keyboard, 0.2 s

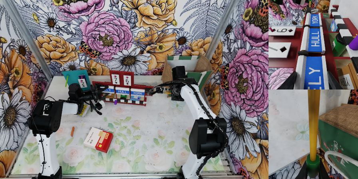R 252 706 570, 18 85 49, 10 -51 85, 18. L -160 726 613, 93 0 37, 0 100 0, 54. Camera 885, 1 76 65, 100 -1 0

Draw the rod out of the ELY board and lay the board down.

R> d14 f1 s3 e1 x14 L> a1 r1 x11
